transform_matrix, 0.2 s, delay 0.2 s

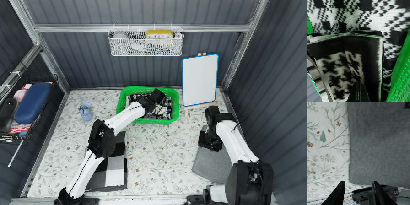R 221 -311 125, 0 0 -100, -34 -94 0, 42. L 481 -44 89, 55 -2 -83, -83 6 -55, 0. Camera -122 -53 895, 64 -1 -77, -2 -100 -1
right matrix: 0.939 -0.344 -0.001 0.221 -0.344 -0.939 -0.001 -0.311 -0.001 0.001 -1.000 0.125; gripper: 0.042
left matrix: -0.064 -0.832 0.551 0.481 -0.998 0.062 -0.022 -0.044 -0.016 -0.551 -0.834 0.089; gripper: 0.000

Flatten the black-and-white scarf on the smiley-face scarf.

right matrix: 0.939 -0.344 -0.002 0.220 -0.344 -0.939 -0.002 -0.311 -0.002 0.003 -1.000 0.125
left matrix: -0.065 -0.834 0.548 0.474 -0.998 0.066 -0.019 -0.043 -0.020 -0.548 -0.836 0.083
